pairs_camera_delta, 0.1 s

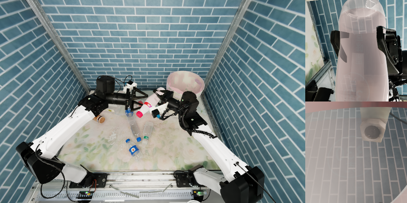R 14 -37 584, -79 -47 39, 0 -64 -76, 43. L -44 -1 549, 97 9 21, 23 -52 -82, 94. Camera 797, 1 -64 -77

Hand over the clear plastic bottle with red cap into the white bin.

R: position x=+39 y=+5 z=-5 rotation rx=-3.0 ry=+2.4 rz=+1.0 grip=-18 | L: position x=+0 y=+0 z=+0 grip=+1
